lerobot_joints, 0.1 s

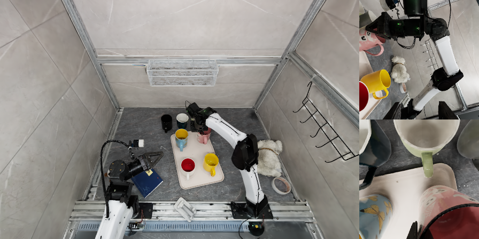R joints 35 127 120 -66 15 33, 430 -50 137, 37 -3 -93, -1 -100 3, 7. L joints -3 24 17 11 57 -73, 183 154 274, 49 -87 5, -32 -12 94, 43. Camera -116 68 891, 64 0 -77, 0 -100 0
{"right_j1.pos": 35.4, "right_j2.pos": 127.2, "right_j3.pos": 120.1, "right_j4.pos": -65.9, "right_j5.pos": 14.6, "right_j6.pos": 32.9, "right_grip.pos": 8, "left_j1.pos": -2.7, "left_j2.pos": 23.6, "left_j3.pos": 16.6, "left_j4.pos": 11.3, "left_j5.pos": 57.2, "left_j6.pos": -73.5, "left_grip.pos": 46}

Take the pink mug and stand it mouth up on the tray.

{"right_j1.pos": 35.8, "right_j2.pos": 127.2, "right_j3.pos": 117.5, "right_j4.pos": -63.3, "right_j5.pos": 14.5, "right_j6.pos": 33.2, "right_grip.pos": 0, "left_j1.pos": -2.7, "left_j2.pos": 23.6, "left_j3.pos": 16.6, "left_j4.pos": 11.3, "left_j5.pos": 57.2, "left_j6.pos": -73.5, "left_grip.pos": 45}
